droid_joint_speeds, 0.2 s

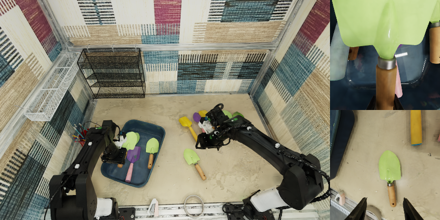R joints 28 84 69 -57 -15 18, 264 -117 142, 12 36 -92, 22 -92 -33, 53. L joints 0 79 57 -70 10 13, 215 278 97, -3 -17 -99, -21 -96 17, 23. Camera -116 64 876, 64 -1 -77, -3 -100 -1

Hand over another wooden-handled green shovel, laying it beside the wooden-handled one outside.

[-0.38, 0.27, 0.21, 0.15, -0.68, -0.14, 0.41, -0.09, 0.21, 0.38, -0.10, 0.45, -0.10, 1.00]
